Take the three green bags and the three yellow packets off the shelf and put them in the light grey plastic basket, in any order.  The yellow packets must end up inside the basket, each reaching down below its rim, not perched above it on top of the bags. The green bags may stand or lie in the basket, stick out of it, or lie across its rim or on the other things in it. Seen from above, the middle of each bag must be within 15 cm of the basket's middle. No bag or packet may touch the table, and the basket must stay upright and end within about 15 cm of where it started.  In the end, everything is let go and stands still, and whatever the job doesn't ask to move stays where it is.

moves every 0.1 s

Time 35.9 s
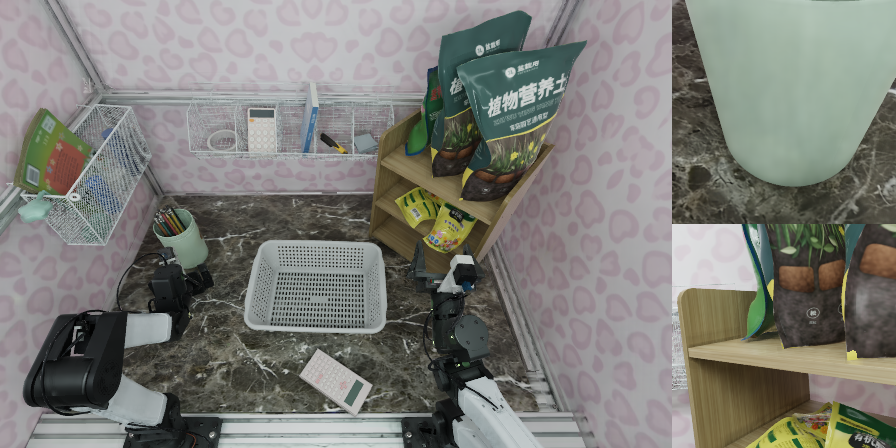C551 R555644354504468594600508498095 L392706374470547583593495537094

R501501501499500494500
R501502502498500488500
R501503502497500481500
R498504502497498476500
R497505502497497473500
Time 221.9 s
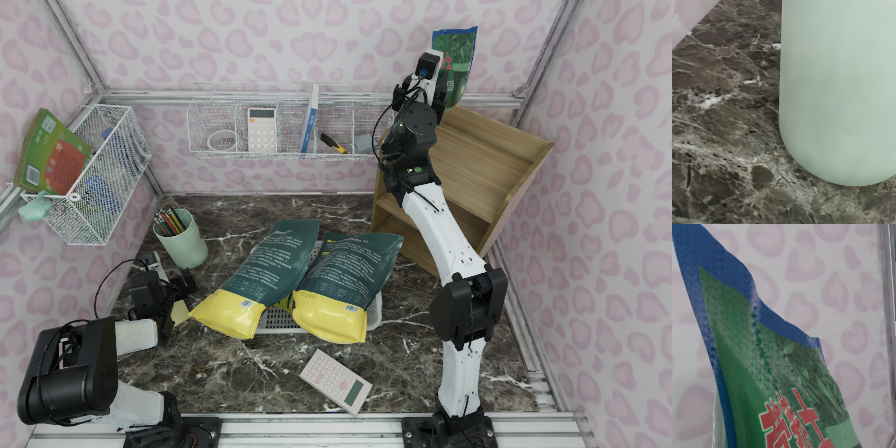C551 R548580417540459582591513462037 L383705370470547583593495537094

R474467493520477513464
R478482500513482512464
R489499507508488512490
R494512513505491513490
R493525518502492513490
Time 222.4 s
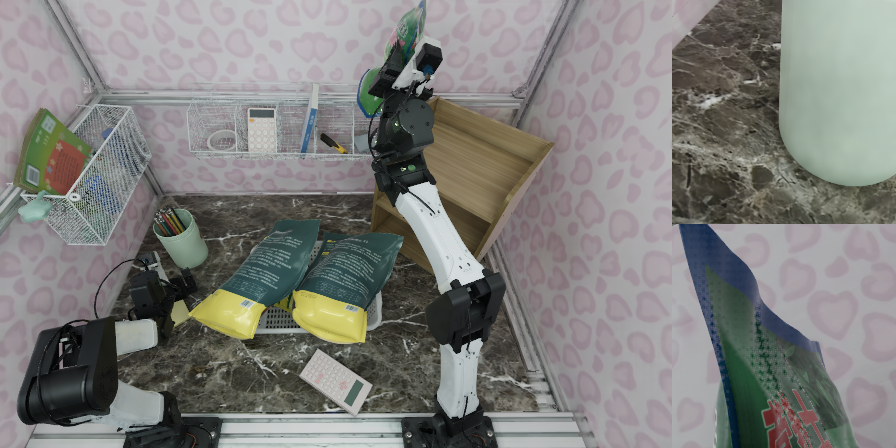C551 R532568412516445582594534505037 L383705370470547583593495537094

R489532520500492514490
R488543522498492514490
R489548523496492515490
R493552520495492515490
R498549513495492516490
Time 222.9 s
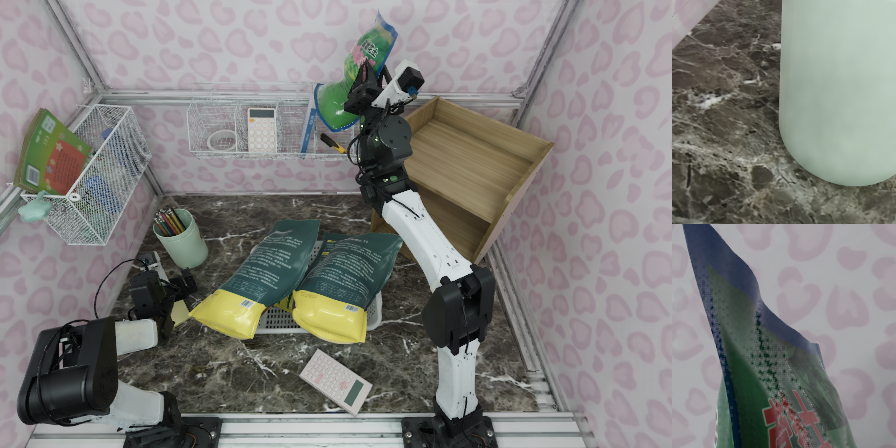C551 R516581416499448586582549530037 L383705370470547583593495537094

R503544505495493517490
R508534496496493518490
R506535494494493516490
R505536494494492516490
R508532491493493516490
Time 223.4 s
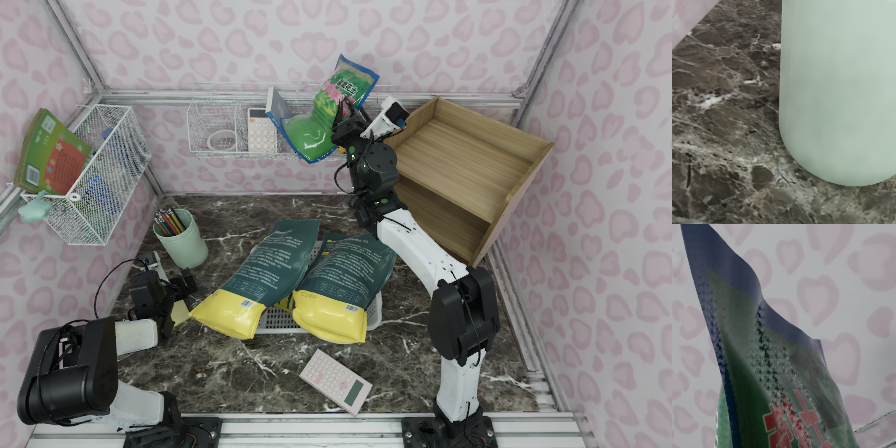C551 R507597414483456588563564544036 L383705370470547583593495537094

R513526488494494517490
R516519484494495517490
R517514483495496517490
R518513482494496516490
R518514483493496515490
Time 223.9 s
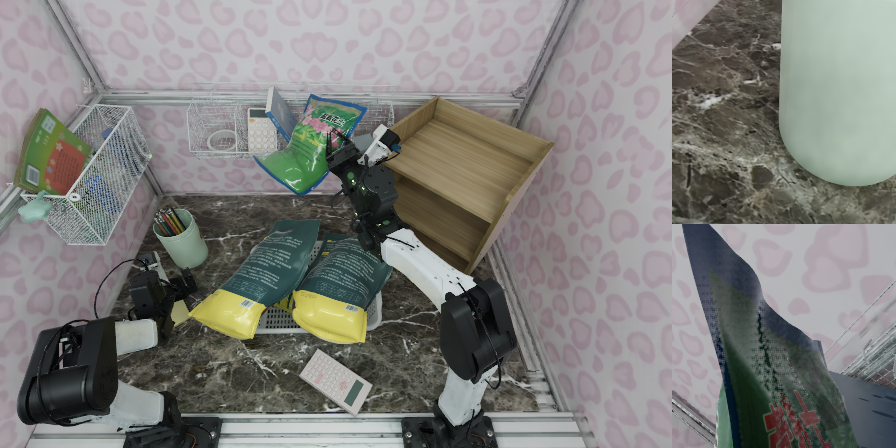C551 R498613404462468587537581545036 L383705370470547583593495537094

R519515484491497514490
R519516485490497513490
R519517485489497512490
R519519486487497510490
R519520486486497509490
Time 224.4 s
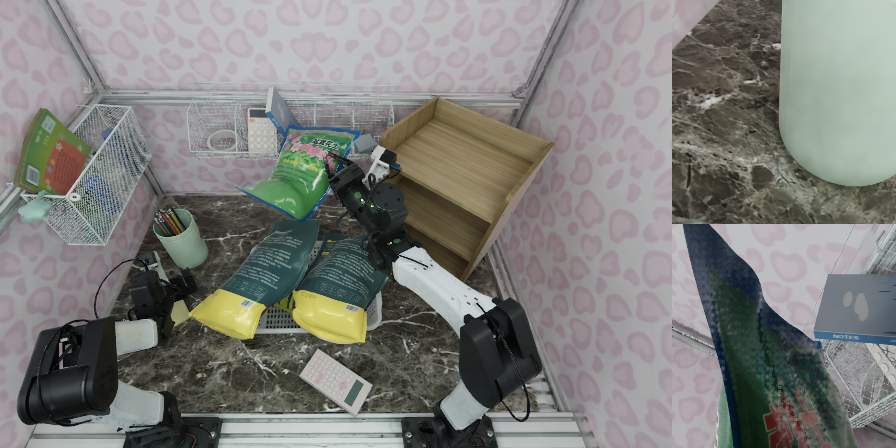C551 R494619392445476580513592537036 L383705370470547583593495537094

R519521486485497507490
R520521486484497506490
R521522488484497505490
R522523489483498505490
R522525490483498504490
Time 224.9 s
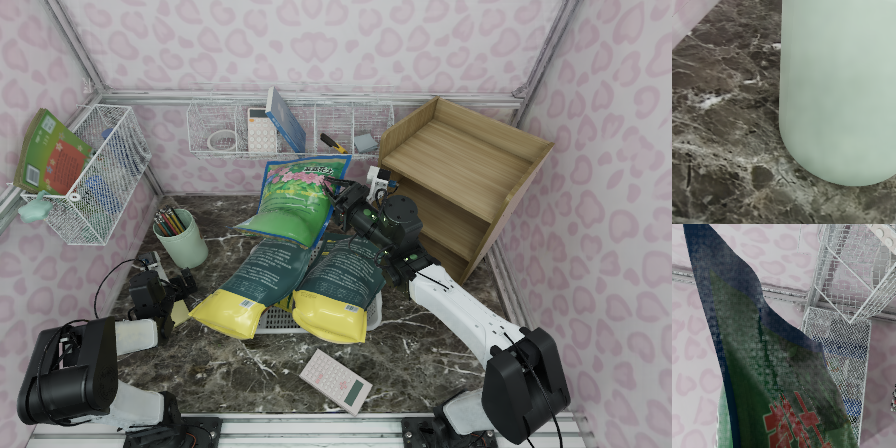C551 R492624376426486566497598517036 L383705370470547583593495537094

R523526493482499503490
R523526494482498502490
R522529496482498501490
R520533498482498501490
R518544507486503499490
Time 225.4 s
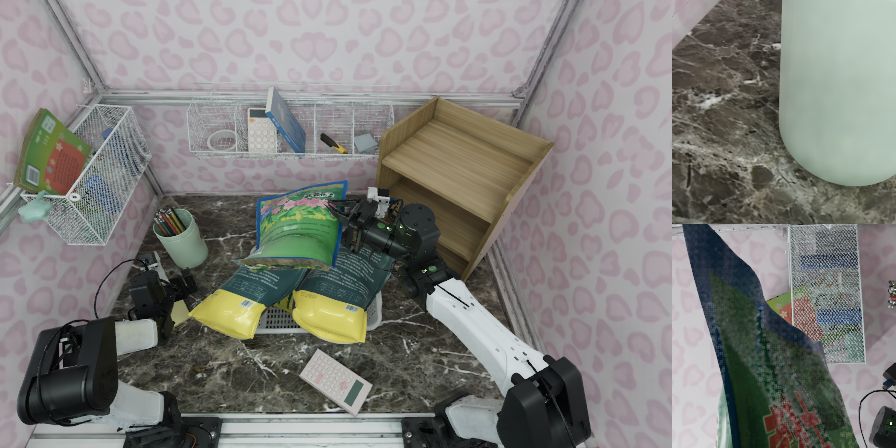C551 R493629363413495549490599493036 L383705370470547583593495537094

R517554515490507498490
R518554523495512497490
R519549528500515498490
R519540532504517498490
R519536534505518498490
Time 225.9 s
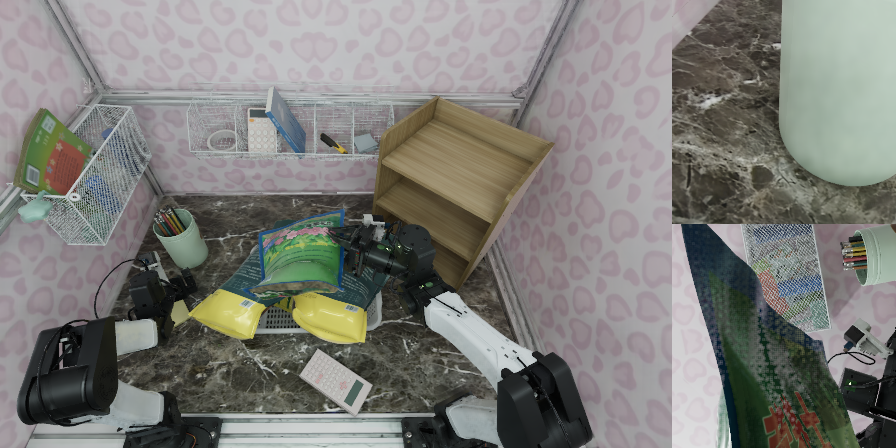C551 R493645359409500542492598482036 L383705370470547583593495537094

R519534535505518498490
R519527535505518498490
R519524534505518498490
R520522534505519497490
R520524534504519497490
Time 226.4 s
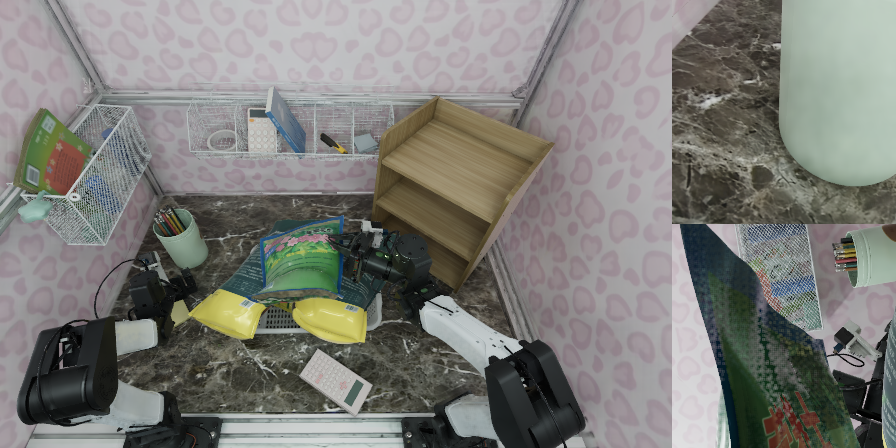C551 R493651359409499542491598484036 L383705370470547583593495537094

R520526534503519497490
R520527534502519497490
R520527534502519496490
R520525533502519496490
R520523533503519496490
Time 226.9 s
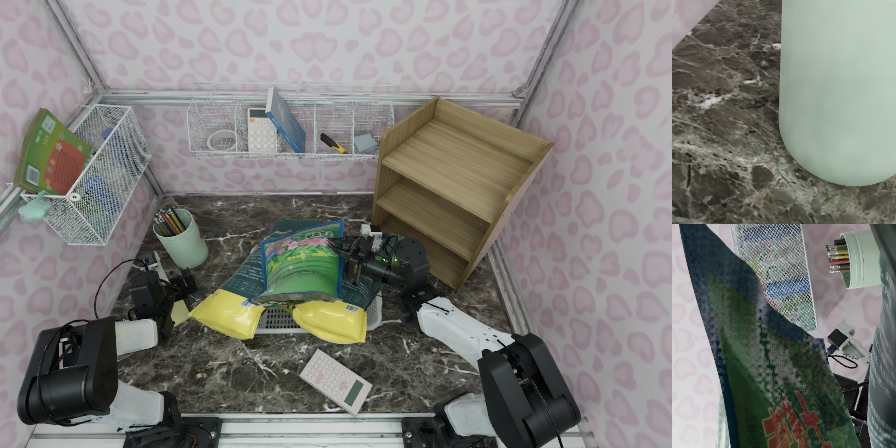C551 R493654359409498542491598484036 L383705370470547583593495537094

R520521533503519496528
R521520533502519496528
R521519533502519496524
R520523534501519495500
R520526533500519494500
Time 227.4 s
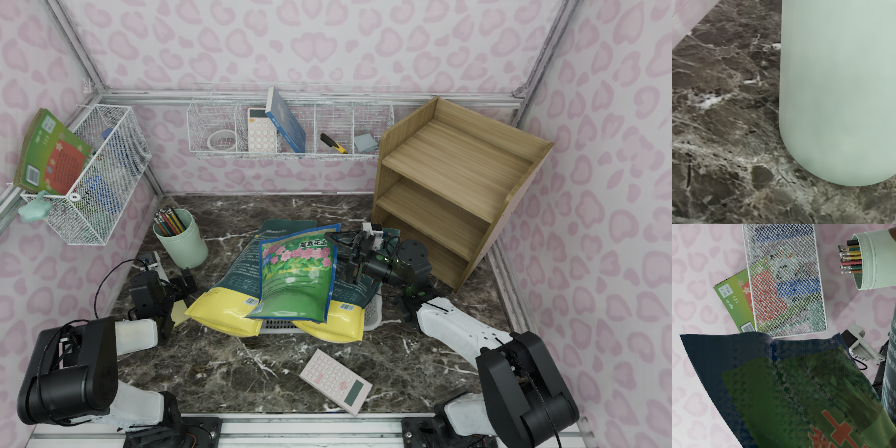C551 R494653360410495543488598486062 L383705370470547583593495537094

R518526531499518494500
R515521526500516494500
R511513519501513496500
R508507514501511497500
R507504511500509498500
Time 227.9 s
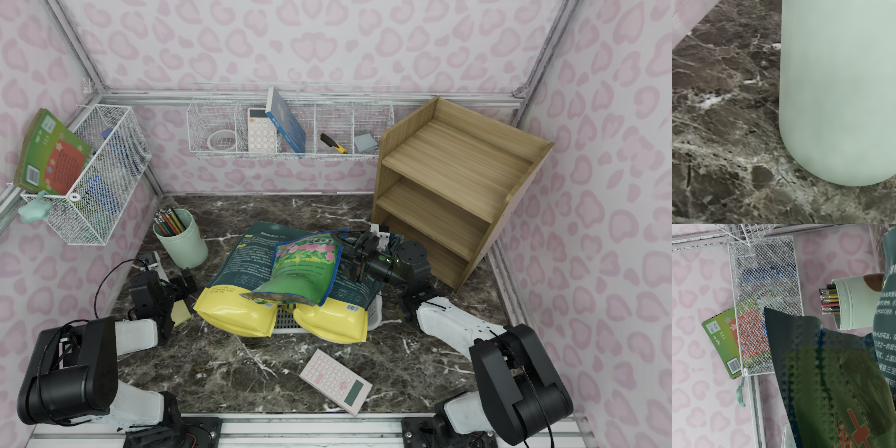C551 R497659366415499552491599487062 L383705370470547583593495537094

R505502508500506499500
R503500505500504500500
R501499502
hold
hold
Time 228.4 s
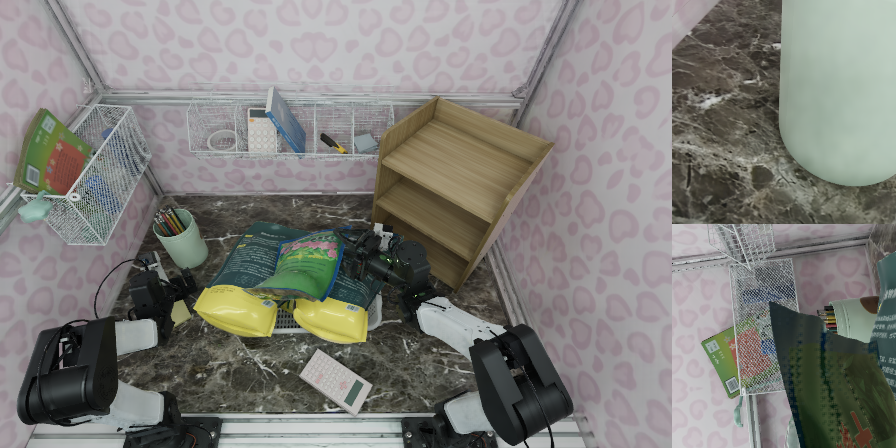C551 R499659368418500557492599488062 L383705370470547583593495537094

R499499498
R498499498
R498499498
R499499498
R499499498
R498499498
R499499499
R507499494
R516499488
R527498480500499500500
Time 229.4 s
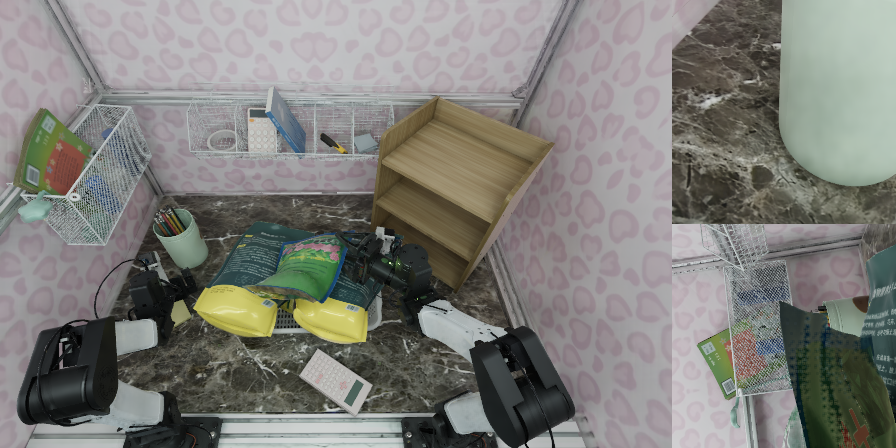C551 R501662366418502557492599486062 L383705370470547583593495537094

R534491474
R528489479
R527492478500498499500
R528496477498497498500
R525498478498497498500
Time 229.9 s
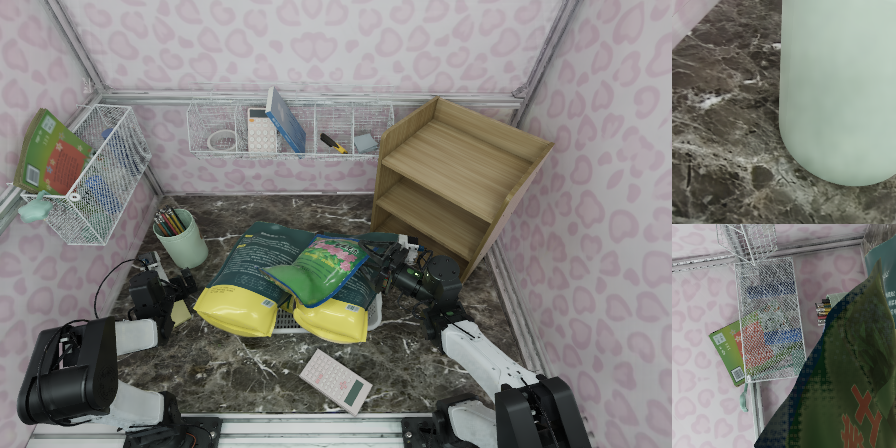C551 R514658358419500558491599488062 L383705370470547583593495537094

R524497479498498498500
R520501481497497497500
R519503481496497497500
R517505484496498497500
R511509488495497497500
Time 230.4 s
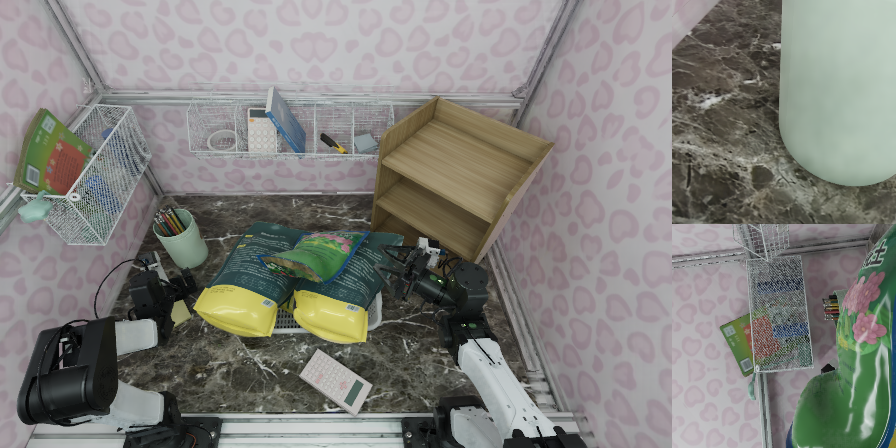C551 R522654352418499558492599490062 L383705370470547583593495537094

R509511490494498497500
R508510491495498498500
R509507491496499498500
R509506492497499498500
R509506493496499498500
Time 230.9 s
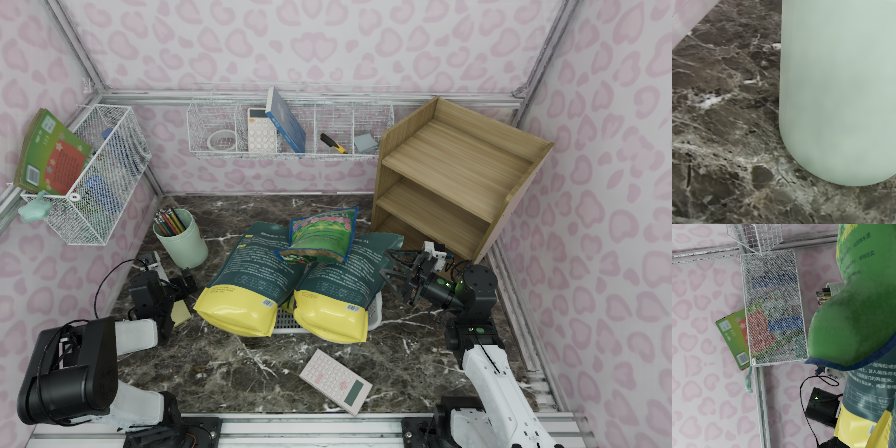C551 R525654350418501557493599488062 L383705370470547583593495537094

R509506493496499498500
R507505494497499498500
R504504495
R502503497
R501503498
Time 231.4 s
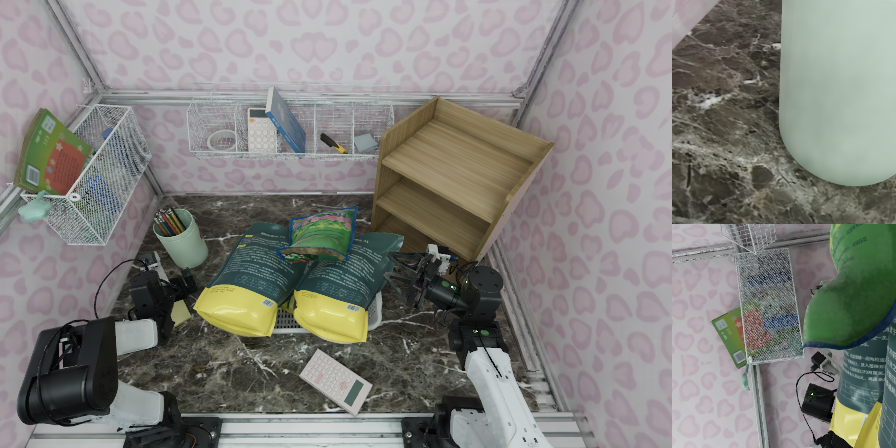C551 R527655348417503556494599486062 L383705370470547583593495537094

R502502498
R502502499
R502501499
hold
hold
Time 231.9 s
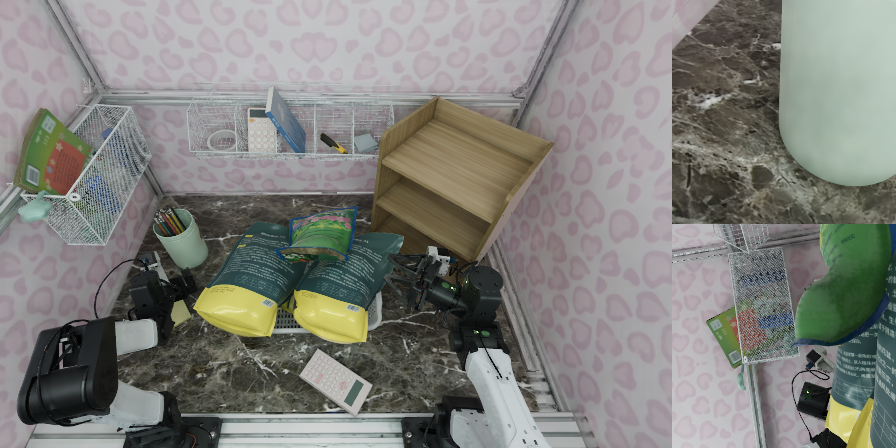C551 R527656348417505556495599484062 L383705370470547583593495537094

R500497500
R500496500
R500496501
R500497501
hold
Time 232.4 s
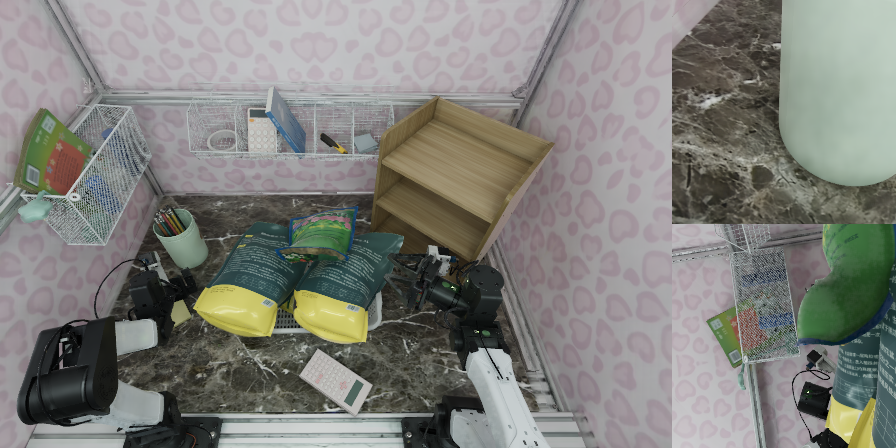C551 R527656348417505556495599484062 L383705370470547583593495537094

hold
hold
L503488499503501500494
L507476499505502499494
L514453498510503499486
L520438498514504498489
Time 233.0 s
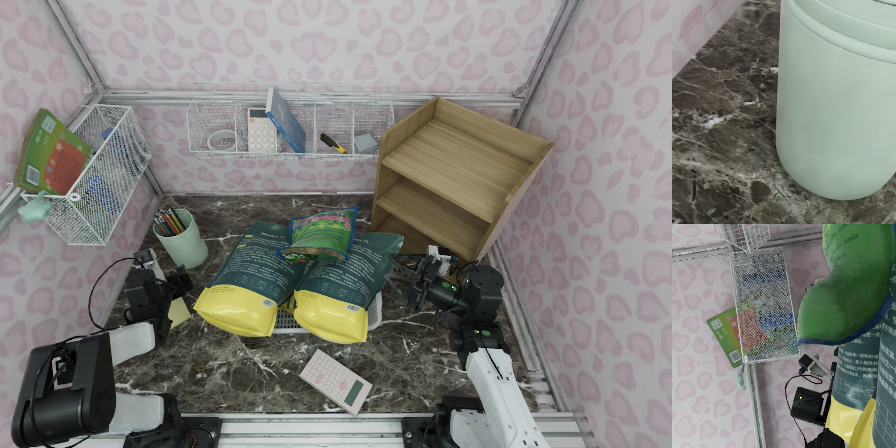C551 R527656348417505556495599484062 L384697369470541586593493535081

L526431501516506497484
L528432504516507496490
L531434509515508494487
L534435511515509493492
L538435514515510492489
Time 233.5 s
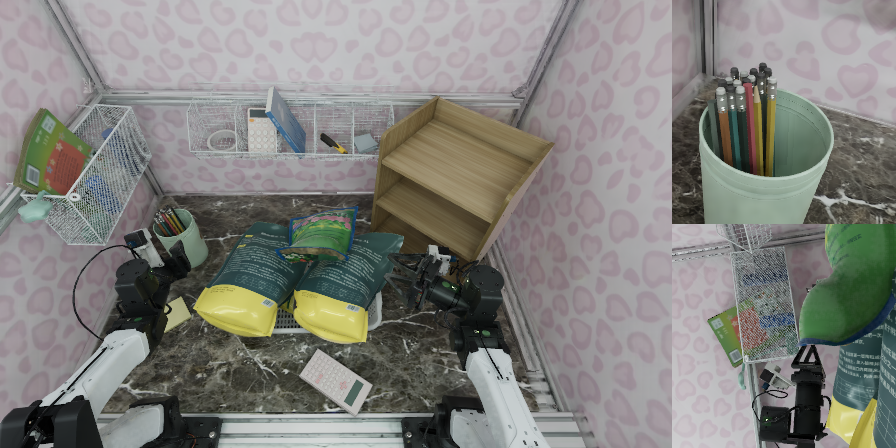C551 R527655348417504556495599485062 L395670372481521596596482523059

L540435516515510491493
L543438521515510491492
L545441525514509491500
L541454527511507492495
L535462526509505492500
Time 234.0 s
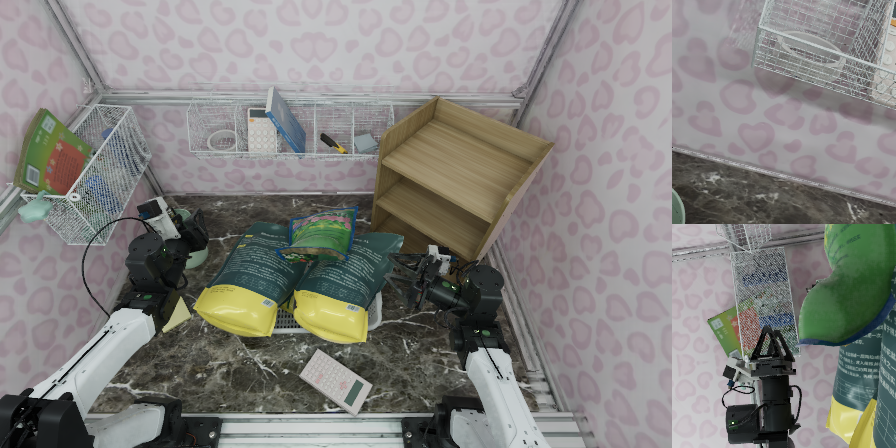C551 R527655348417504556495599485062 L414651382497508600595471505048

L530464524509503493500
L520469517508501494500
L522469517509501495500
L524469519508502495500
L530467524509503494500
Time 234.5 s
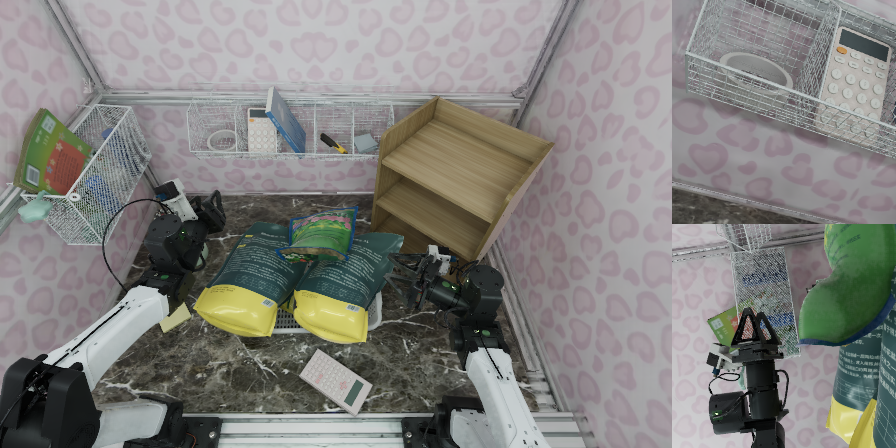C551 R527655348417504556495599485062 L425644390502503600594465499048

L524471519508502495500
L523471518508502495500
L525471519507503494500
L531467524508504494500
L525473518507503495500
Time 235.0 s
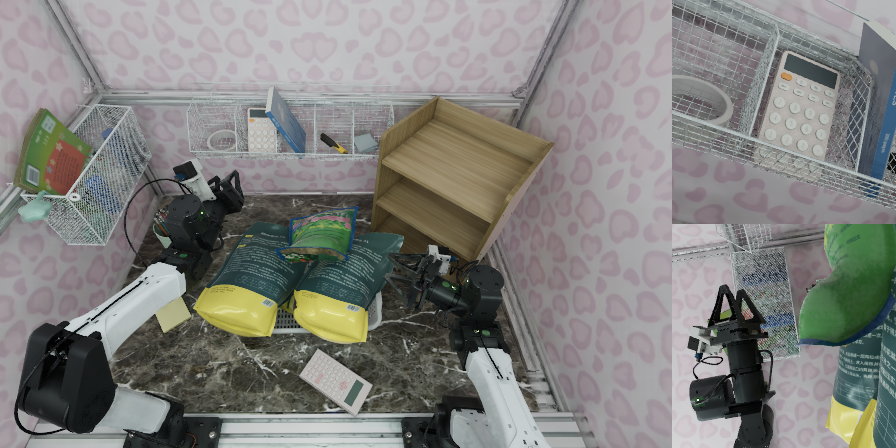C551 R527655348417504556495599485062 L435637399508497600591460492048

L525475518507503495500
L527476520506502495500
L532472524507503495500
L532475523506503495500
L526479520505502496500
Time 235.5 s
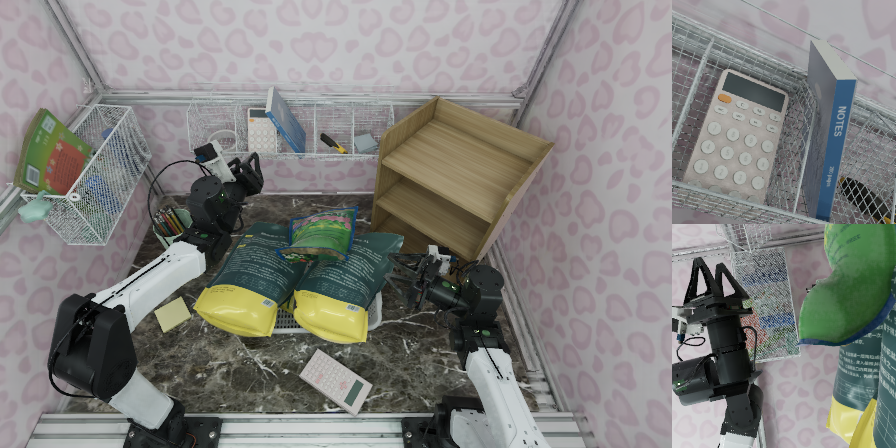C551 R527655348417504556495599485062 L447631408512492599589457485048

L521483518504501497500
L518486515503500497500
L513490509
L512493508
L510495507
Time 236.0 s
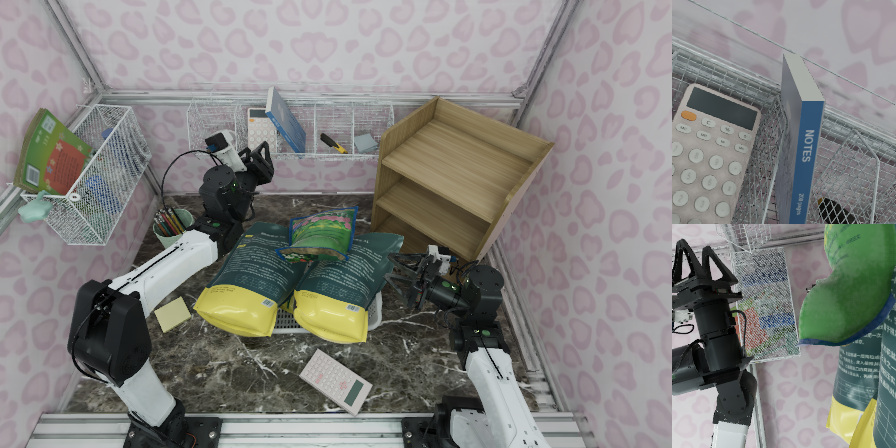C551 R527655348417504556495599485062 L452627413513489599588455484048

L511495509
L511497508
L511498508
L511498507
L510498507
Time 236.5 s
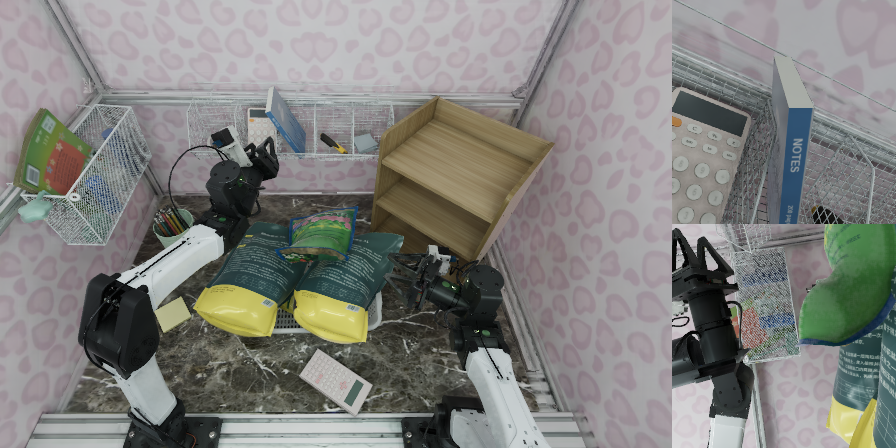C551 R527655348417504556495599485062 L454627416512488599588455484048

L508498505
L507498503
L505498502
L505498502
L505498502
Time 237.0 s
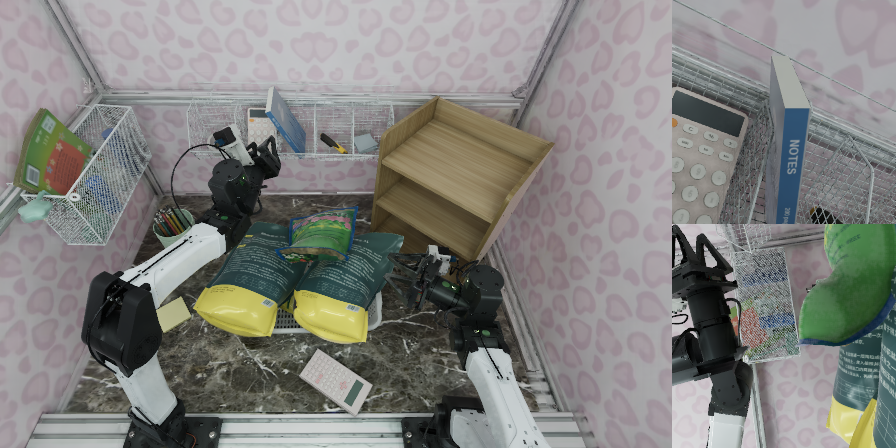C551 R527655348417504556495599485062 L455627417512488599588455484048

L505498502
L505499501
L503499500
hold
hold
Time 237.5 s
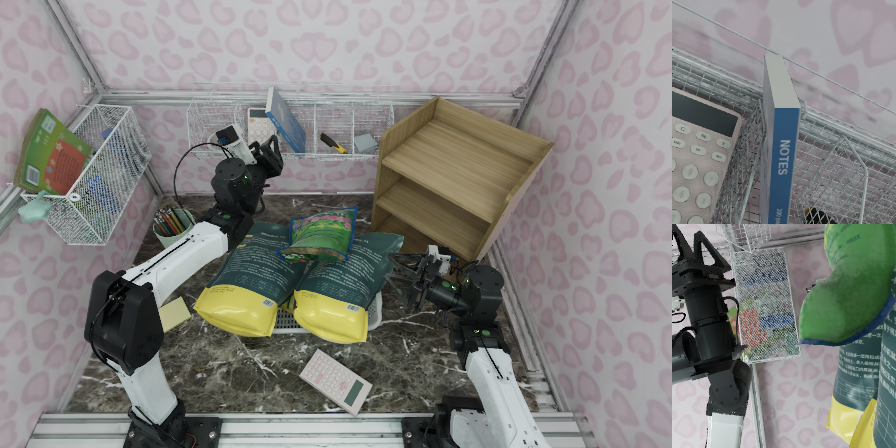C551 R527655348417504556495599485062 L456626417512489599588455484048

hold
L499495508501499500492
L499489516501497501492
L499485525502496501491
L497486529501495501495
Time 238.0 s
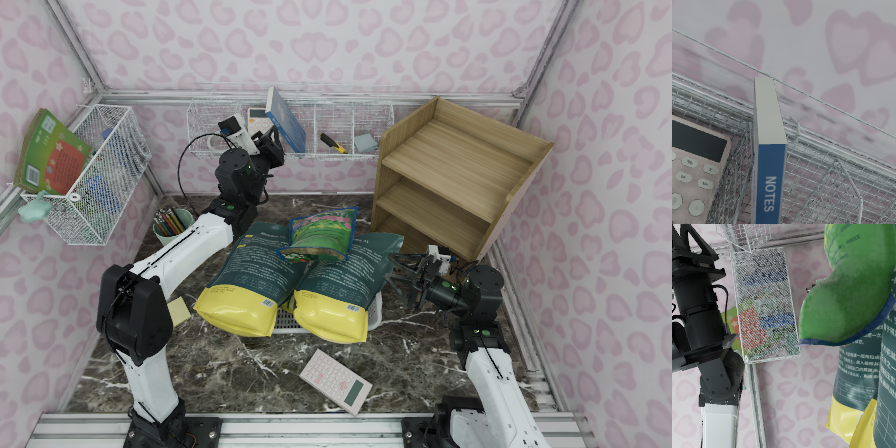C551 R527655348417504556495599485062 L458621423511486598587454484037

L496493529500496502493
L495500528498497503495
L493505526497498503494
L493506525497498503500
L494506516498499503485
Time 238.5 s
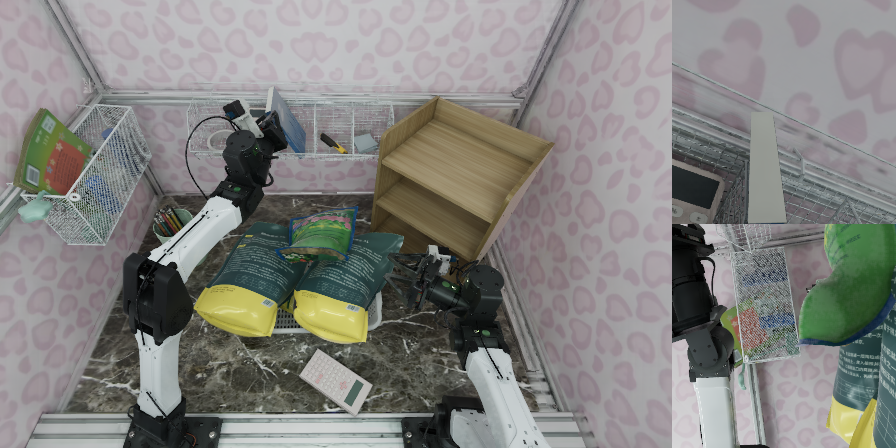C551 R527655348417504556495599485062 L458619433507485599588454486025

L495506509498500503486
L496506503498500503493
L496503502
L496502502
L496501502
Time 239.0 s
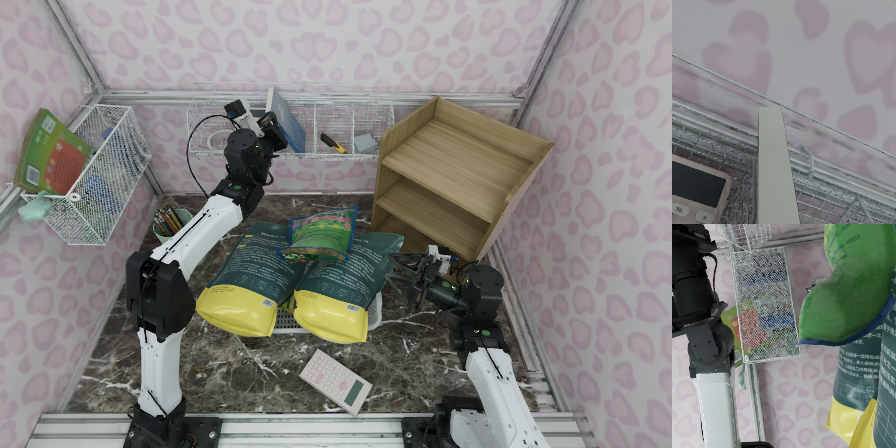C551 R527655348417504556495599485062 L457620434507487599588455488015

L500499502501500505500
L505497501502500507500
L514495500504499511500
L520494500505499514500
L524494500506498518500
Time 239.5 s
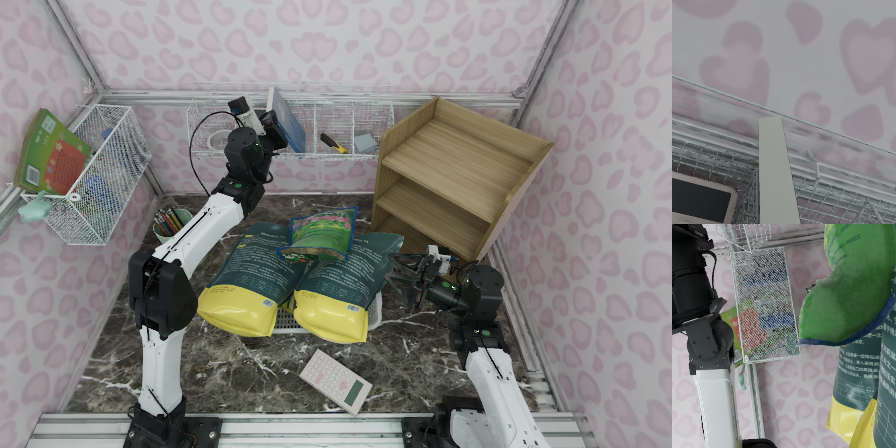C551 R527655348417504556495599485062 L458619435507485599593466488015

L529493498508498520500
L532494498508497521500
L532495498509496522500
L531496498509495523500
L528498498509494522500
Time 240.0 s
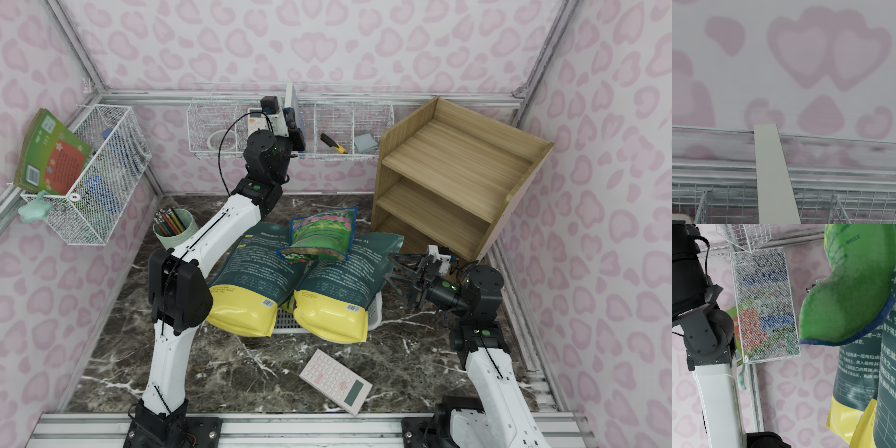C551 R527655348417504556495599485062 L470618435511479597599493488015

L519498498507495516500
L516497498507495514500
L513495498507495512500
L513493498507495511500
L511495497505496507500
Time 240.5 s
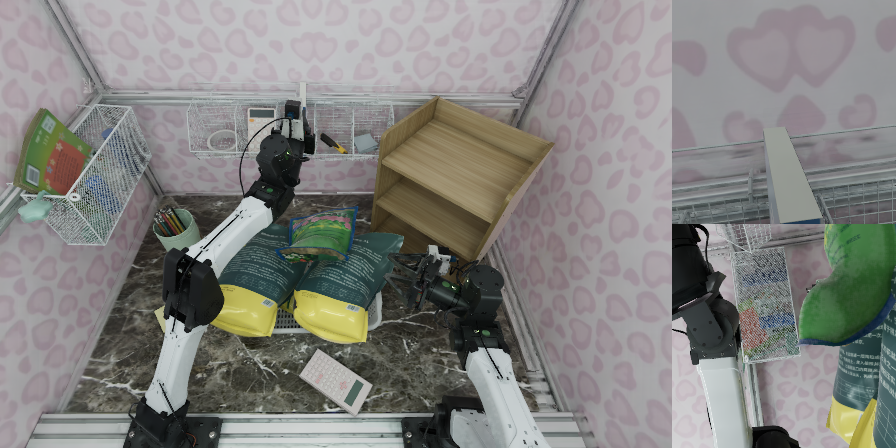C551 R527655348417504556495599485062 L476619436511475596599512492015

L510496497505497506500
L508496497505497505500
L509496497505497506500
L509497497504497504500
L509498497504497504500
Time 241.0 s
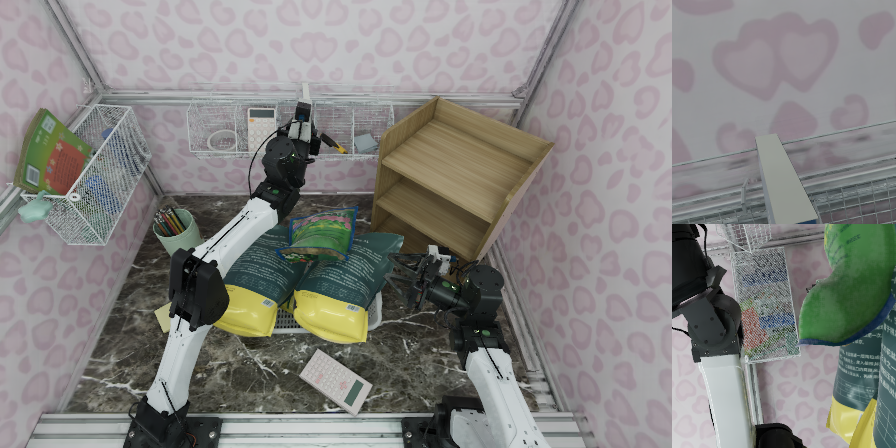C551 R527655348417504556495599485062 L479618436511473596598521495015

L509498497504497504500
L507498497503498503500
L506498497503499501500
L504498497
L504498497
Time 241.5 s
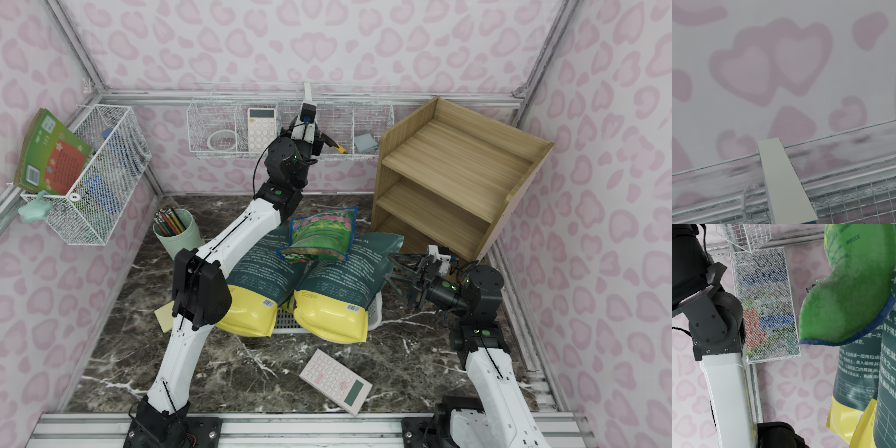C551 R527655348417504556495599485062 L480618436511471595597526497015

L504499498
L504499498
L504500498
L503499498
L501498498
